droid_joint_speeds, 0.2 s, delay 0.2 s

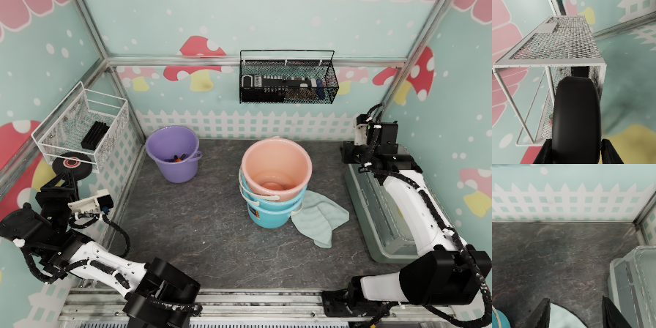R joints 0 80 78 -34 0 1, 415 -304 291, 81 -1 -58, 0 -100 1, 42. L joints 68 55 42 18 59 104, 236 518 348, 98 17 5, -1 31 -95, 34. Camera -128 59 848, 64 -2 -77, 0 -100 2

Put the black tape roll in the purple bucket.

[0.00, 0.00, 0.00, 0.00, 0.00, 0.00, 0.55, 0.66, -0.16, -0.10, -0.22, 0.55, -0.09, 1.00]
